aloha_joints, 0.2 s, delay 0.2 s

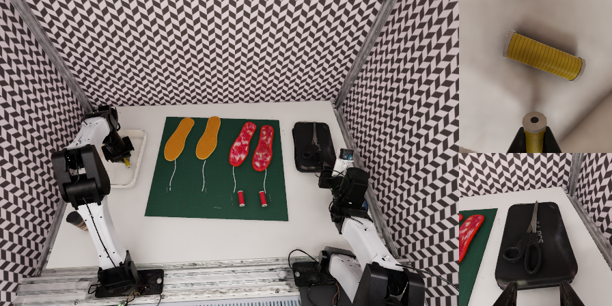R joints -14 56 17 17 -7 -1, 320 -361 130, 91 -10 -39, -12 -99 -3, 38. L joints 10 127 104 -63 0 -16, 432 385 34, 3 1 -100, 45 -89 1, 16. Camera -94 8 877, 54 -3 -84, -5 -100 1
[0.178, 2.225, 1.810, -1.107, 0.000, -0.283, 0.17, -0.241, 0.977, 0.294, 0.297, -0.130, -0.016, 0.41]

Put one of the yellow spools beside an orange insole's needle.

[0.129, 2.116, 1.880, -1.272, 0.000, -0.294, 0.00, -0.241, 0.977, 0.294, 0.297, -0.130, -0.016, 0.40]
